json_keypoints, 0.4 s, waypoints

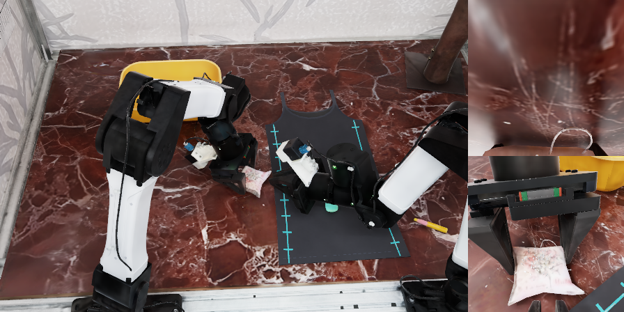R 260 7 45, 50 76 -41, 83 -55 0, 13. L 290 72 14, -15 -35 -92, 92 -40 0, 60. Camera -315 130 883, 61 -3 -79, -5 -100 0
{"right": {"points": [199.6, -84.4, 94.4, 246.3, 15.9, 45.3, 273.4, -2.0, 45.2]}, "left": {"points": [307.7, 113.7, 125.2, 326.5, 55.9, 14.3, 253.1, 87.5, 14.1]}}

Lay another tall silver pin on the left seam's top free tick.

{"right": {"points": [234.3, -38.8, 83.7, 281.1, 61.3, 34.4, 307.7, 43.7, 34.2]}, "left": {"points": [307.7, 113.7, 125.2, 318.2, 59.4, 14.2, 261.4, 84.0, 14.1]}}
